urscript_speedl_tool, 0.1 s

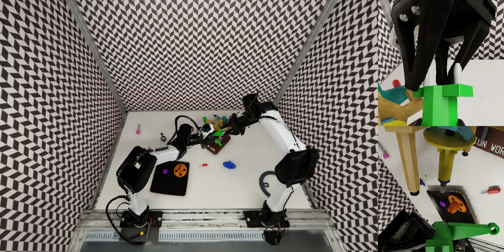R 173 644 489, -67 73 11, 61 64 -47, 33. L 129 665 473, 96 8 28, 26 16 -95, 26. Camera 881, -1 78 63, 100 2 0

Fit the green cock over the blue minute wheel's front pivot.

speedl(in_tool([-0.012, -0.003, -0.063, 0.08, 0.03, -0.06]), a=5) # right
rq_move(163) # right
speedl(in_tool([0.000, 0.000, 0.000, 0.00, 0.00, 0.00]), a=5) # left
rq_move(255) # left
